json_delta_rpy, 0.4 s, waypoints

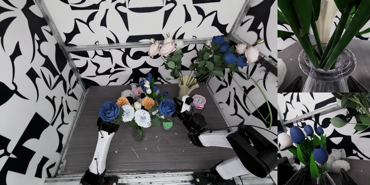R 368 -127 244, 89 42 16, 45 -87 -22, 50. L 473 -30 96, 24 -97 -2, -97 -24 3, 66. Camera -75 68 824, 67 0 -74, -4 -100 -3

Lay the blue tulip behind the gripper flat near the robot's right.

{"right": {"position": {"x": 19.2, "y": 15.1, "z": -2.2}, "rotation": {"roll": 0.3, "pitch": 0.0, "yaw": 0.1}}, "left": {"rotation": {"roll": -0.2, "pitch": -0.2, "yaw": -0.4}, "grip": 0.68}}
